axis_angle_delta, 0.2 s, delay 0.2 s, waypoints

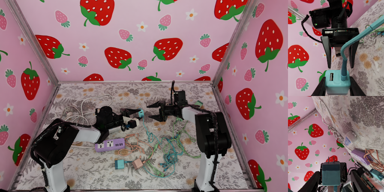R 405 -91 125, 14 94 -31, -61 -16 -78, 55. L 371 -29 148, 41 -90 -12, -58 -16 -80, 39. Camera -126 -54 887, 65 0 -76, -1 -100 0

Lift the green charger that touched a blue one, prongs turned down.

right position: -0.6 -2.3 1.2; rotation: -0.91 -0.21 0.34 6.6; gripper: 5.6
left position: -0.2 0.2 -0.3; rotation: -0.50 0.19 0.84 7.2; gripper: 0.0
